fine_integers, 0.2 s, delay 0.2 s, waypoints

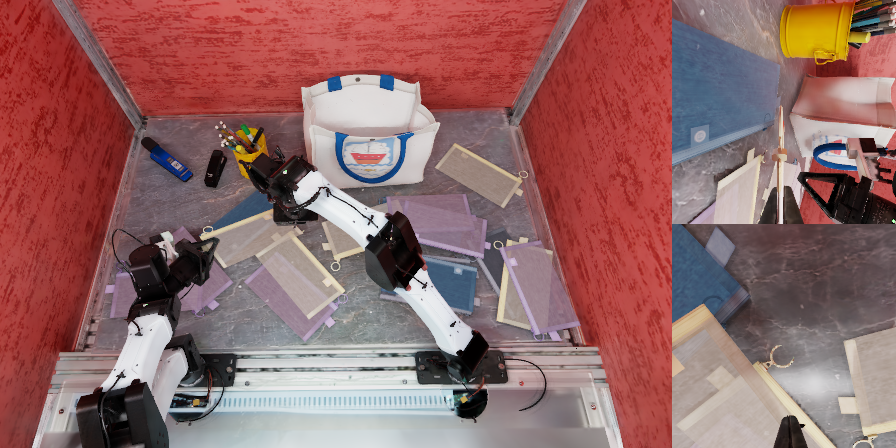R 343 65 85, 18 1 -98, 3 -100 -1, 0. L 271 261 107, 81 -43 -39, 35 -18 92, 3. Camera -142 -30 982, 47 0 -88, -1 -100 -1
34306,6501,8549,-31201,-532,-2810,0,27148,26140,10687,17505,10569,6995,295

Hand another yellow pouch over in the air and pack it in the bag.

34269,6557,8034,-31283,-591,-2786,0,27305,26168,10808,17484,10556,7073,0
